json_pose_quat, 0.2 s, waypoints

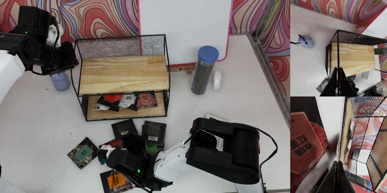R 254 25 30, 91 14 -40, 40 7 92, 4. L 399 183 241, 52 -32 -79, 0 -93 37, 4. Camera -120 -1 790, 57 -3 -82, -6 -100 -1
{"right": {"position": [0.254, 0.025, 0.030], "rotation": [0.360, 0.543, 0.638, 0.412], "gripper": 0.004}, "left": {"position": [0.399, 0.183, 0.241], "rotation": [0.182, 0.945, 0.049, 0.267], "gripper": 0.004}}

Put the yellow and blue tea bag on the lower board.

{"right": {"position": [0.237, 0.019, 0.042], "rotation": [0.367, 0.547, 0.635, 0.405], "gripper": 0.000}, "left": {"position": [0.394, 0.183, 0.238], "rotation": [0.179, 0.950, 0.048, 0.251], "gripper": 0.000}}
